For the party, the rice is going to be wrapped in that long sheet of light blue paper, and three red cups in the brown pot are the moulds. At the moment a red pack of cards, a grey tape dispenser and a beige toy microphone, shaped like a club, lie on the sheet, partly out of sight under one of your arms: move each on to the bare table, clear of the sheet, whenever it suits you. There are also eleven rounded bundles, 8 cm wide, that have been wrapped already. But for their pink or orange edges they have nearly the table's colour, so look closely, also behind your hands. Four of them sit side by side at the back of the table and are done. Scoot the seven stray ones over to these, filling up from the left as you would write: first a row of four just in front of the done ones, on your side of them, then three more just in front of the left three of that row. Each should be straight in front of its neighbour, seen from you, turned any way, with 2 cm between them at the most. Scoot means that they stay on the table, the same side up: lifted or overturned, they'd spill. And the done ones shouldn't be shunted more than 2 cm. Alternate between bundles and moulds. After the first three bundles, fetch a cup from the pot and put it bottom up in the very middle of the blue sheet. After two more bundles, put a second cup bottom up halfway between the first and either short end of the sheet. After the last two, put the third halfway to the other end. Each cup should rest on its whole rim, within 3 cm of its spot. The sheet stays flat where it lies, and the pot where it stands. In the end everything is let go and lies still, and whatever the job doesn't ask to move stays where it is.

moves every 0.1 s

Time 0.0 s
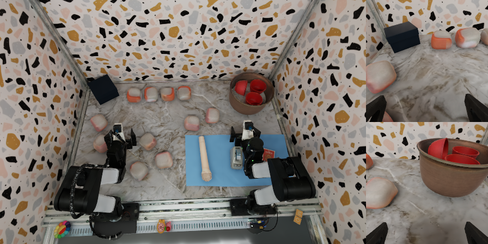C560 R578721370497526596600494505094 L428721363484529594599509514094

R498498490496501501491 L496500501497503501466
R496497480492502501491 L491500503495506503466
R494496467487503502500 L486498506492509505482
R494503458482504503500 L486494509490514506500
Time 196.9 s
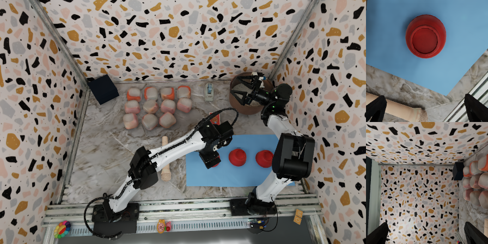C560 R558669393410494544494600501093 L528714328505600502550500413094

hold
hold
hold
hold
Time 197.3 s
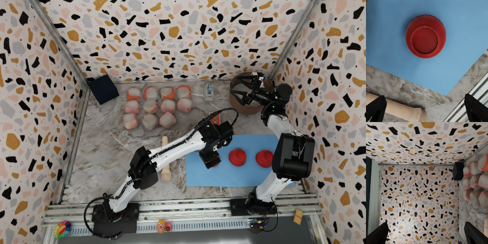C560 R558669393410494544494600501093 L528714328505600502550500413094

done
